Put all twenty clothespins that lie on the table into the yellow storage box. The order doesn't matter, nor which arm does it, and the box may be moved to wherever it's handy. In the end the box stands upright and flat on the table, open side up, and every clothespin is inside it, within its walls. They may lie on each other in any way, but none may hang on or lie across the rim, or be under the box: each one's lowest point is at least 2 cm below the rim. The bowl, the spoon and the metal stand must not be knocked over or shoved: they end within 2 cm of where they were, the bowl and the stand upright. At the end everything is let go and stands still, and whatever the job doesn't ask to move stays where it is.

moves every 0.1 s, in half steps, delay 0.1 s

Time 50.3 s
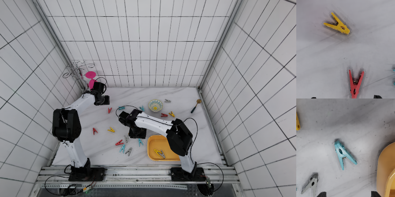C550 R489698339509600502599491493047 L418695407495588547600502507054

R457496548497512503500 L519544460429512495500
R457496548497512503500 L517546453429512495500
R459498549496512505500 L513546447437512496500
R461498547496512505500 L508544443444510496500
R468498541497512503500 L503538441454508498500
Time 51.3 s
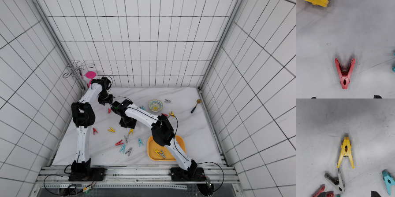C550 R474700355505600502598496482047 L422703406500600510600500499054

R500514504 L499530474485502501500
R498514506 L500526477485502501500
R499518504 L498524476485502501500
R500522504 L498522476487502500500
R500524504 L498520476487502500500
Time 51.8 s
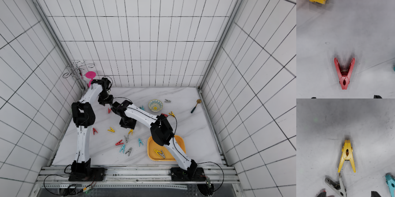C550 R473703355505600501598495480047 L422704405500600509600500499054

R498522506 L500520477487502500500
R498514506 L500510483489502500500
R498510506 L499508485491502501500
R499504504 L500506489494502500500
R499504504
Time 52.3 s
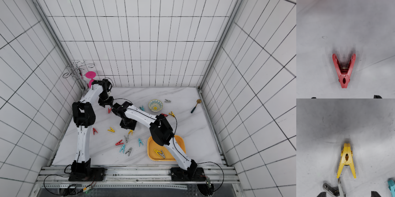C550 R473706355505600500598495480047 L422707403500600503600500498054

R501504503
R501504503
R501504503
L499498504
L499498504
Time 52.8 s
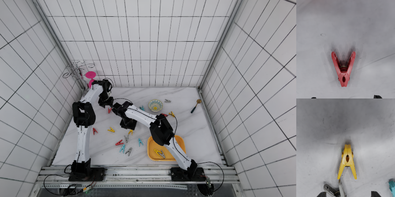C550 R473706355504600500598496479047 L422707402500600502600500498054

L500498504
hold
hold
hold
hold
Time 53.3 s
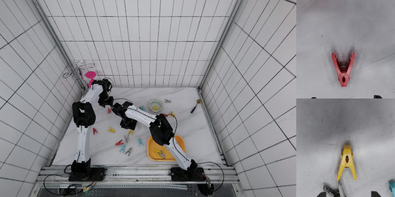C550 R473707355505600499598495479047 L422707403500600503600500498054

hold
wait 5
R499512502 L500514500
R499526502 L500528500
R500536500 L500538500
R503542497 L499540497
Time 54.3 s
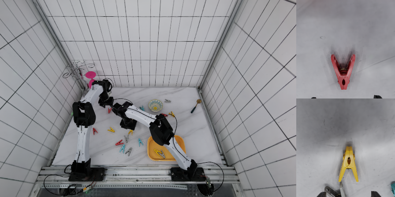C550 R473708356504600500598496479047 L422709402500600502600500498054

R503536499 L499534504
R500532500 L500528504
R500528500 L500522506
R503526499 L500520504
R503526497 L500520504
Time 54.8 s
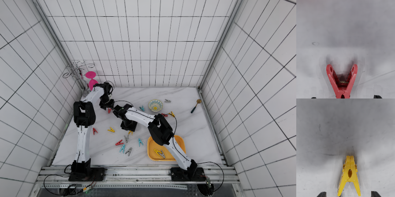C550 R473713356504600500598496479047 L422715402500600502600500497054

R503526497 L499520504
R503526497 L500522500
R503526497 L498524499
R504520495 L498520499
R506514496 L498514499
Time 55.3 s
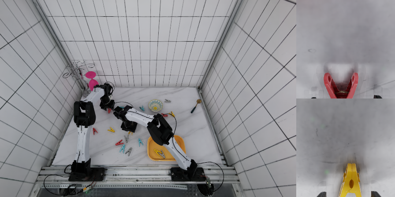C550 R473717356504600500598497479047 L422717403500600503600500497054

R506510496 L498512499
R506508496 L499510497
R506508496 L500510496
R507508494 L500510496
R506506496 L500508496
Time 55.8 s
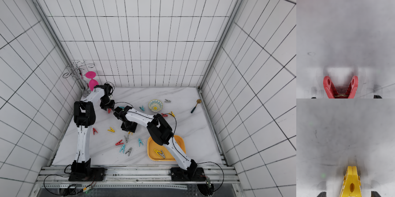C550 R473718356504600500598497479047 L422718403501600503600500497054

R503504497
hold
hold
hold
hold
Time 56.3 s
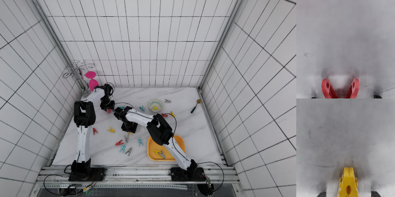C550 R473718356504600500598496479047 L422719402500600503600500497054

R500500500500500500460 L500498500500498500460
R500500500500500500460 L500498500500498500460
R500500500500500500474 L500498500500500500465
R500500500500500500486 L498498499500500500482
R500500500500500500486 L500498500500500500484
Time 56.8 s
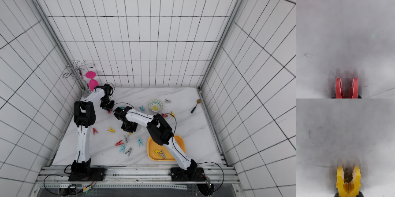C550 R473718356504600500598496479016 L422719402500600503600500497016

R500500500500500500486 L500498500500500500484
L498498499500500500484
R500482500 L500482500
R500466500 L500464500
R503432499 L503432499
R505404498502504501490 L504404500
R530392488502508501490 L525396479504498500490
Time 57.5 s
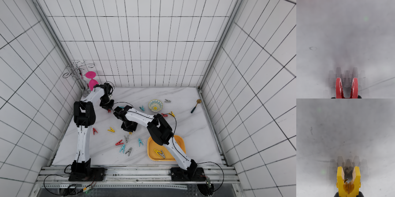C550 R473715356505600499598495479016 L422714403500600503600500497016

R558390477500514500490 L544402457503496497490
R568396472502514501490 L548416445
R562406476503514503490 L551418455503498497490
R539434487503510503490 L532440476505496498490
R520460492501506503490 L513464483
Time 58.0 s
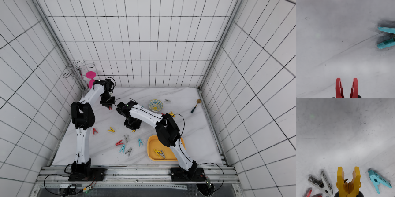C550 R482700352505600499596495472016 L429700397501600505600499498016

R510476497 L504480489
R508478496 L501482492
R508478496 L501478496
R508478496 L501476496
R505480498 L501476496
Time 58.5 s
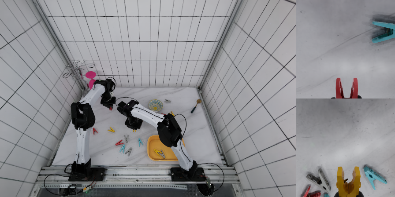C550 R483699351505600499596495471016 L430700396501600504600499500016

R505480498 L501480498
R501486498 L500490500
R500492500
L500506500
L500504500
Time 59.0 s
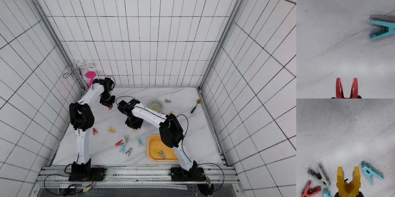C550 R484696351504600499595496471016 L430696396502600506600498500016

L500506500
L500504500
L500506500
L500504500
L500504500
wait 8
R515496493500502500490 L514490492
R535490487500506500490 L527476480501500498490
R555488478500514500490 L540472468503498497490
R565480475504520501490 L553466456507498494490
R563476474507522505490 L557462455511496493490
R560482475507524505490 L560464465516492491490
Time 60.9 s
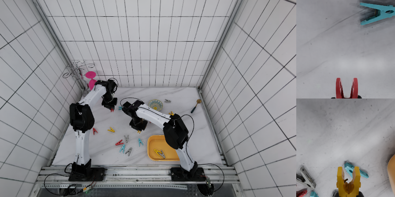C550 R493696347506600497593493465016 L435696389502600503600498499016

R561492478505524504490 L558474470516492491490
R563496479505526504490 L558482470516490491490
R564498477505526504490 L559484473516490491490
R562496476505526504490 L560482471516490491490
R560496475505526504490 L561480474516490491490
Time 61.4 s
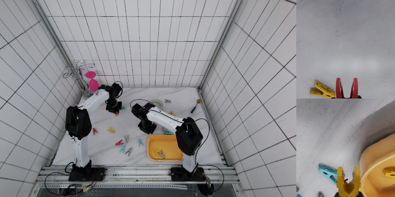C550 R507695341505600497586494449016 L447695379505600508600494502016

R562498476505526504490 L559480473516490491490
R563500474504524501490 L559482473516490491490
R565502473504524501490 L558482470514490490490
R565502473504524501490 L558482470514490490490
R566504471504524501490 L560482471515490488490
